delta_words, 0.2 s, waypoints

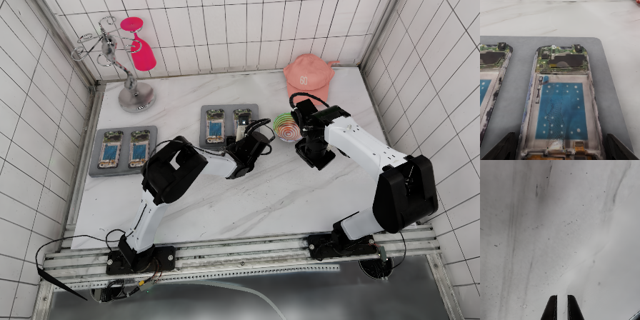R 215 791 417, 11 99 8, 63 -1 -78, 8. L 0 872 568, -3 49 87, 100 0 3, 73. Camera 901, -1 88 48, 100 1 0

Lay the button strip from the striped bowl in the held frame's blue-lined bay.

R left 1 down 1 near 1 ccw 1 close 1 L up 1 tipaway 0 close 41
